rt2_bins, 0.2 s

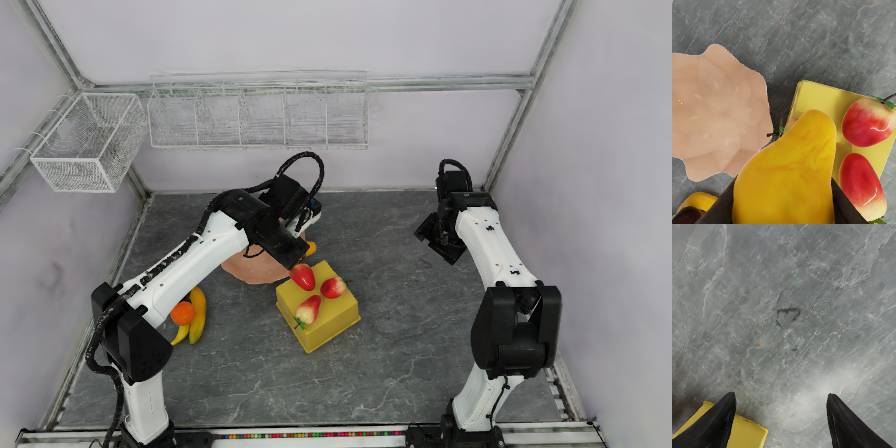R 399 -307 165, 31 0 -95, -65 -73 -21, 66. L 359 37 215, 35 -17 -92, -66 -74 -12, 50. Camera -116 -58 892, 63 -1 -77, -2 -100 -1

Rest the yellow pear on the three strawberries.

0 128 128 128 128 128 128 81 112 116 126 124 123 136 135
